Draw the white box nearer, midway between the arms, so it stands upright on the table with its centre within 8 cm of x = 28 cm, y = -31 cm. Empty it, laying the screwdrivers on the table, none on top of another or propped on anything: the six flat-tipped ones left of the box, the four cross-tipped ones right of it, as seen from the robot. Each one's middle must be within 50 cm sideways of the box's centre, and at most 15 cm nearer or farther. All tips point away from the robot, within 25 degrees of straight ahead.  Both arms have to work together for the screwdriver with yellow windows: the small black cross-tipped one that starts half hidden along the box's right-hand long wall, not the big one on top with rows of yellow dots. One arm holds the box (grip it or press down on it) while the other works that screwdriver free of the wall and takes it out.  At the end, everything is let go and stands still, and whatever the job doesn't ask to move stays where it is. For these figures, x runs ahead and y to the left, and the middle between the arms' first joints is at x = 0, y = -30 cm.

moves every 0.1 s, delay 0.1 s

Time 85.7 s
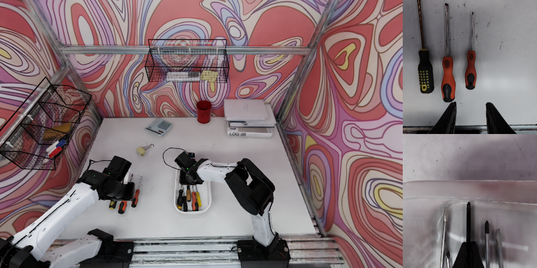C550 R487718357478593529598520508004 L427695329499597526600501501033

R505426500502502496496
R506404502505502496496
R522406500507503496496
R540421496506503495496
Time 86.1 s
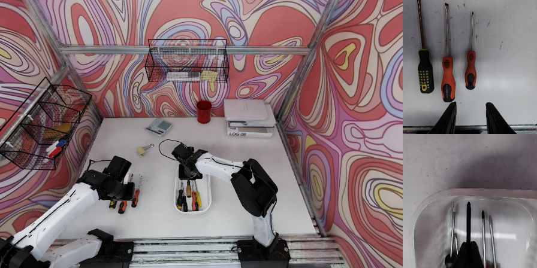C550 R487700359483594529598516507004 L427695329499597526600501501033

R567455489504503492496 L508499501
R584480489503503491496 L516499501
R593496489503503491496 L536497503
R590499491505501492496 L549498504
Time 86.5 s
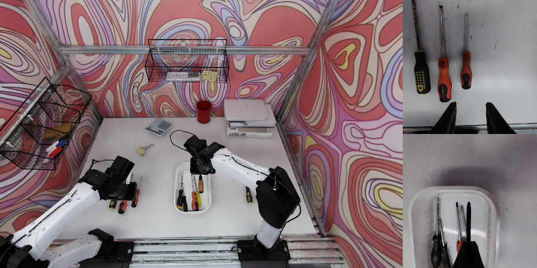C550 R506693356490595530600509503004 L431694329499596527600501499033

R580503495507499495496 L565497506499495500500
R573509499509498496496 L573496507500492500500
R562519502509497497496 L578496509500490500500
R552525505510496498496 L579498509501490500500
